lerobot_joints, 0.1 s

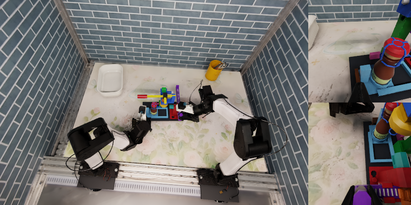R joints 15 100 64 -44 -44 -75, 293 -108 102, -5 70 -71, 100 7 0, 20. L joints -53 96 23 45 -43 -21, 304 101 75, 93 -9 -35, -9 -100 2, 2. Camera -107 35 911, 51 2 -86, 7 -100 2
{"right_j1.pos": 15.1, "right_j2.pos": 99.6, "right_j3.pos": 64.3, "right_j4.pos": -44.4, "right_j5.pos": -43.9, "right_j6.pos": -75.1, "right_grip.pos": 22, "left_j1.pos": -52.6, "left_j2.pos": 96.1, "left_j3.pos": 22.7, "left_j4.pos": 45.0, "left_j5.pos": -43.1, "left_j6.pos": -21.2, "left_grip.pos": 2}

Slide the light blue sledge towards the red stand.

{"right_j1.pos": 15.1, "right_j2.pos": 99.6, "right_j3.pos": 64.3, "right_j4.pos": -44.4, "right_j5.pos": -43.9, "right_j6.pos": -75.1, "right_grip.pos": 21, "left_j1.pos": -50.9, "left_j2.pos": 98.5, "left_j3.pos": 23.5, "left_j4.pos": 47.3, "left_j5.pos": -43.6, "left_j6.pos": -20.3, "left_grip.pos": 2}
